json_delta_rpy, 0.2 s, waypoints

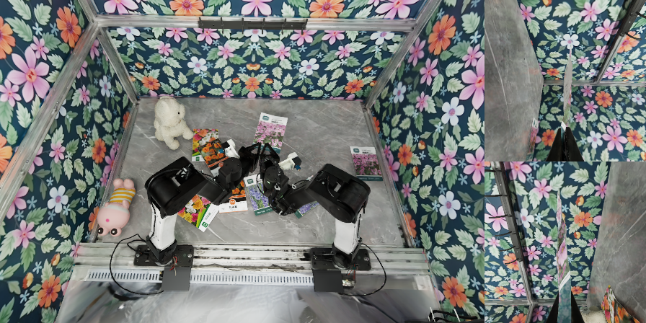R 369 -51 158, 100 5 -2, -2 -1 -100, 4. L 371 -19 158, 84 -54 -2, 2 -1 100, 2. Camera -150 37 948, 50 0 -87, 2 -100 0

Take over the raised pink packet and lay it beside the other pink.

{"right": {"position": {"x": 0.1, "y": -0.2, "z": 1.1}, "rotation": {"roll": -0.2, "pitch": -0.4, "yaw": 0.5}, "grip": 0.00}, "left": {"position": {"x": -0.4, "y": -0.4, "z": -1.7}, "grip": 0.32}}
